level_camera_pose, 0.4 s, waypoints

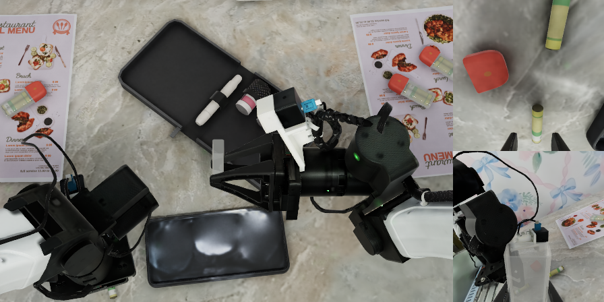R -2 672 233, -100 1 0, 0 44 90, 25. L -166 809 134, -1 100 -1, 96 1 29, 28. Camera 850, 0 93 36, 100 0 0
R499668308400501500500544590025 L459702283499600499596501529028

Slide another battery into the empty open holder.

R499668308400501501501544590000 L459709284500600499596500529028
